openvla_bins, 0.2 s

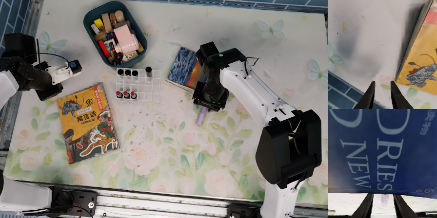R 137 -6 754, -9 44 89, 94 33 -7, 35. L -353 -81 731, -2 2 100, 45 89 -1, 27. Camera 750, 0 -23 -97

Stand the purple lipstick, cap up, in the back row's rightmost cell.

128 128 127 129 127 128 103 128 128 128 128 128 128 77
